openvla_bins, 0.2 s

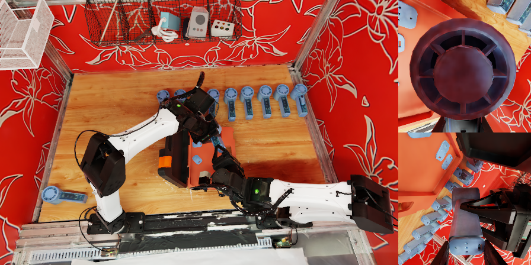R 78 64 797, -22 -65 73, -59 -51 -63, 39. L 59 16 845, 54 34 77, 76 -58 -28, 30. Camera 888, 0 -47 -88

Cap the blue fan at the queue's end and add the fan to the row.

128 127 128 128 127 128 146 128 126 128 129 127 127 0
